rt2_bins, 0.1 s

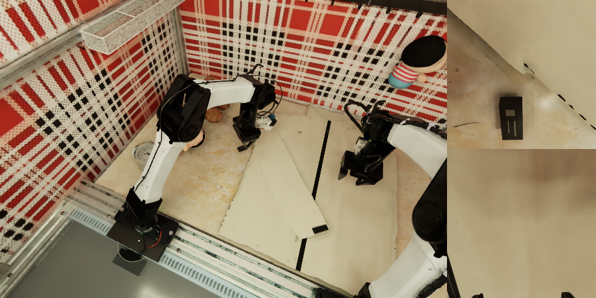R 358 -236 84, 0 0 -100, -1 -100 0, 51. L 395 130 55, -2 1 -100, -71 -71 0, 43. Camera -116 -7 700, 55 24 -80, 40 -92 0

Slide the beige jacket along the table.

0 128 127 126 128 128 128 121 128 128 127 128 128 128 143
